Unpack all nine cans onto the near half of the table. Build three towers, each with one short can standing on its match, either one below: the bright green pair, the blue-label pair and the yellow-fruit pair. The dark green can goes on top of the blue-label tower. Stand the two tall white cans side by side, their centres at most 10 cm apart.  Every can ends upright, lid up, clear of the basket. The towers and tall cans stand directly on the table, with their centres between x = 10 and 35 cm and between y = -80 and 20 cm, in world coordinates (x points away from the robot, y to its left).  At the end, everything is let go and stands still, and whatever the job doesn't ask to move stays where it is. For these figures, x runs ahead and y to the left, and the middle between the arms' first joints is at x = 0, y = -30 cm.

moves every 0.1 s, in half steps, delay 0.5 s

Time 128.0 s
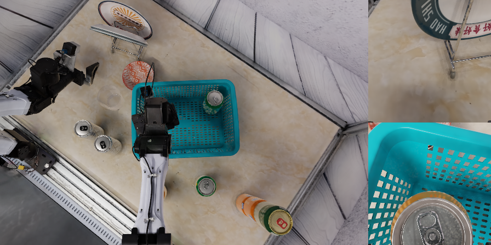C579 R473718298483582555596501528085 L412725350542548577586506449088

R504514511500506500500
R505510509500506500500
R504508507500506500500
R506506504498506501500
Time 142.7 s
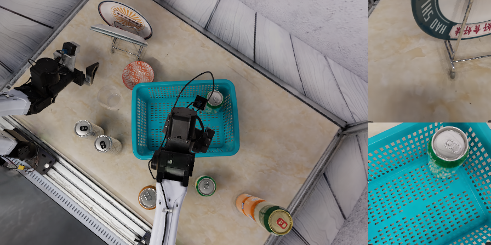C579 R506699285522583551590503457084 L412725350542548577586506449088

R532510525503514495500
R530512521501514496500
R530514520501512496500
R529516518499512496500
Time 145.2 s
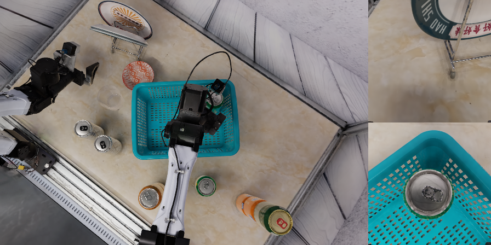C579 R518707300533582547580502440084 L412725350542548577586506449088

R509516527504494501500
R505512521504494501500
R503510520504494501500
R503512522504494501500
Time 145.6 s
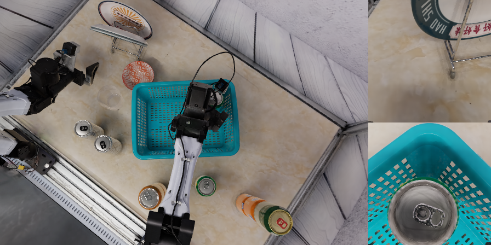C579 R522717304534583544579500438084 L412725350542548577586506449088

R504516520503494501500
R504516518503494501500
R506514517503494501500
R504512518503494501500
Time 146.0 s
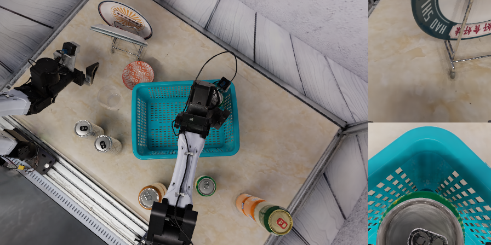C579 R524720306535582545579501438084 L412725350542548577586506449088

R501508515503494503500
R497504511503494503500
R497500509501494504500
R496500508501494502500
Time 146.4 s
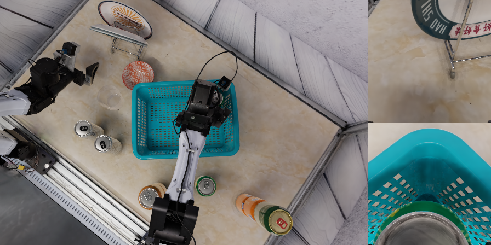C579 R525722308535582545579500438084 L412725350542548577586506449088

R496500508501494502500
R495504504499494503500
R497504503
R497504503
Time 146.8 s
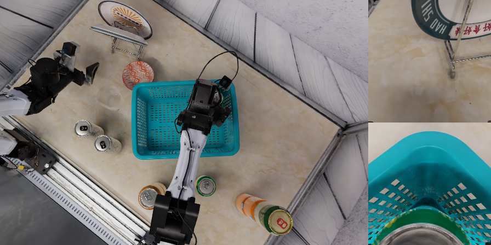C579 R525723309535582546579501438084 L412725350542548577586506449088

hold
hold
hold
hold
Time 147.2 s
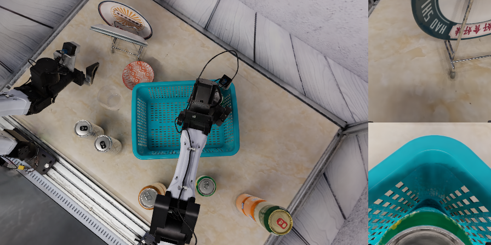C579 R525723309534582547580502440084 L412725350542548577586506449088

hold
R499502498500500500466
R499500498500500500466
R499500498500500500482
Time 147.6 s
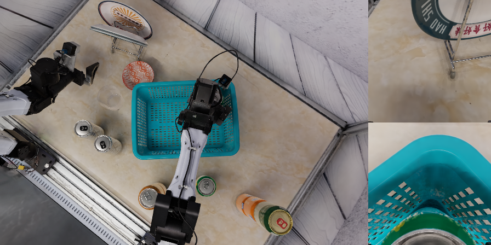C579 R525723310533582547580502440084 L412725350542548577586506449088

R499500498500500500485
R499500498500500500485
R499502498500500500485
R496468489504504499490
R494436481506508498490
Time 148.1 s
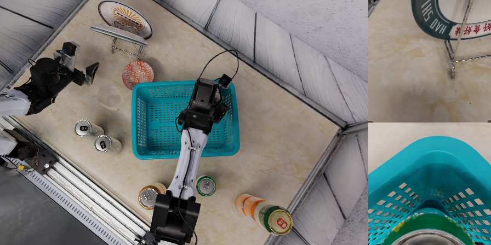C579 R525723310533582547580502440066 L412725350542548577586506449088

R480406448506510498490
R470376417506514498490
R478378429511514494490
R476358434518514492490
R473354433522514490490
R466360406516516492490
R462358393514518491490
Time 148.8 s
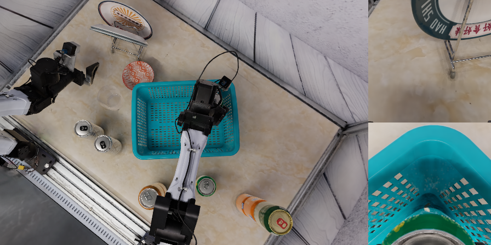C579 R523722303532585542579501439066 L412725350542548577586506449088

R468374397514518491490
R474398403512516492490
R480422408510516492490
R489442430508514493490
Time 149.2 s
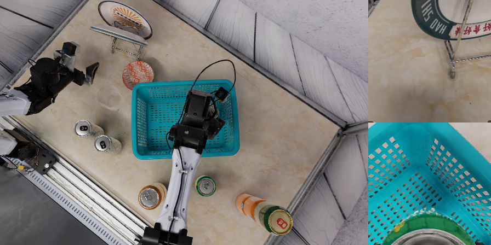C579 R517708291533585541577501436066 L412725350542548577586506449088

R489450430508514493490
R488452426510514492490
R483452413512514492490
R489448428514512491490
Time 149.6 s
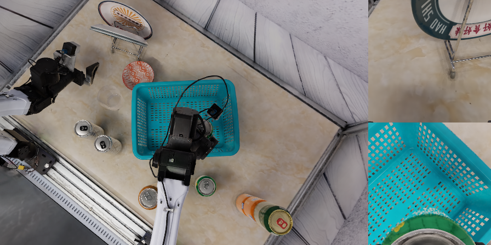C579 R511695276535584541574502433066 L412725350542548577586506449088

R492450431514512491490
R495458434514514491490
R494468432512514492490
R495470436512512492490
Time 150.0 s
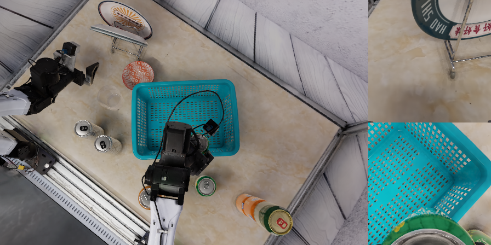C579 R508694265535586537572500431066 L412725350542548577586506449088

R501468451512512492490
R504470463512510492490
R506472468511510490490
R508474472511510490490
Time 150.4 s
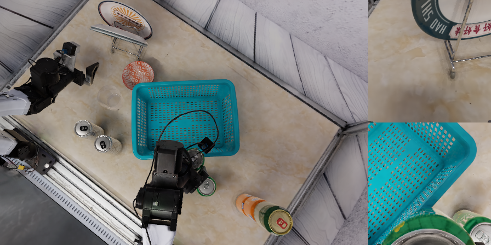C579 R504692254536586536570501429066 L412725350542548577586506449088

R508474472511510490490
R509474476513508489490
R509474476513508489490
R507474477513508489490
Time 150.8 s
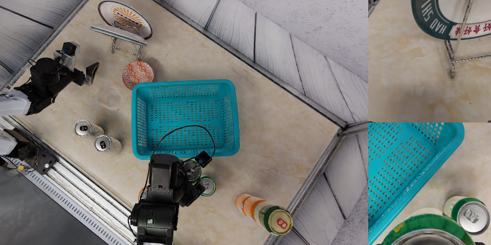C579 R503692248536586536569501428066 L412725350542548577586506449088

R509472482513508489490
R511472488513508489490
R512472492511508490490
R513474494511508490490
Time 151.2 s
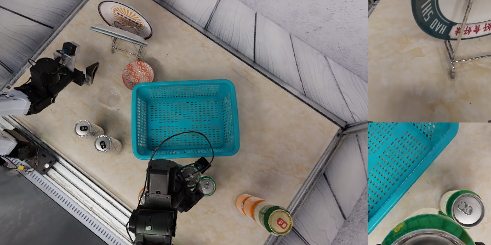C579 R502692244537586535568500427066 L412725350542548577586506449088

R511474496511506490490
R511472496514506491490
R511476496512506492490
R510482499508504493490
